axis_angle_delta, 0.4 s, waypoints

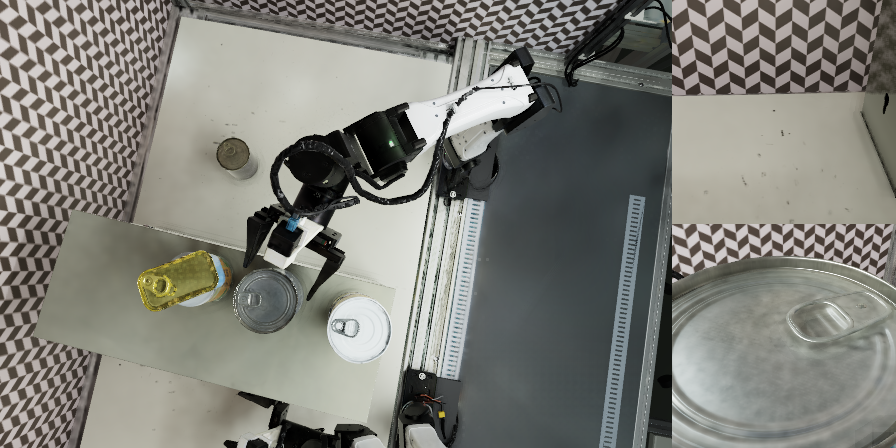R 312 31 421, 29 93 -23, 95 -30 -2, 95. L 376 339 148, 99 -8 -14, -8 -100 1, 95. Camera 232 4 1038, 3 -9 -100, -98 -18 -1

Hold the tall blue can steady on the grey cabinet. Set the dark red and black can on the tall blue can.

right position: -1.5 -5.9 -1.1; rotation: -0.40 0.03 -0.92 1.5; gripper: 9.5
left position: -0.6 -1.3 1.9; rotation: 0.01 0.07 -1.00 20.6
